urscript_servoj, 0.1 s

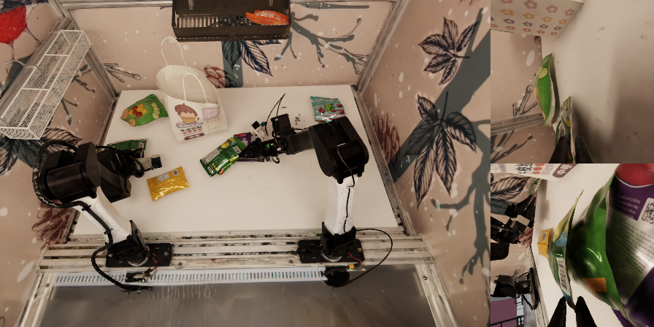R joints 19 115 58 5 -59 26, 341 -30 56, 0 91 -40, 26 -39 -88, 11. L joints 20 103 21 57 27 96, 379 364 47, 91 -13 -40, -41 -3 -91, 9. Camera -182 -43 855, 52 0 -85, -2 -100 -2
servoj([0.3375, 2.0093, 1.0091, 0.0898, -1.0369, 0.4521]) # right
rq_move(224) # right
servoj([0.3565, 1.7990, 0.3611, 1.0032, 0.4635, 1.6788]) # left
rq_move(230) # left

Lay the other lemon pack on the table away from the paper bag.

servoj([0.3379, 2.0082, 1.0063, 0.1059, -1.0408, 0.4587]) # right
rq_move(233) # right
servoj([0.3499, 1.8077, 0.3610, 1.0309, 0.4744, 1.6624]) # left
rq_move(239) # left
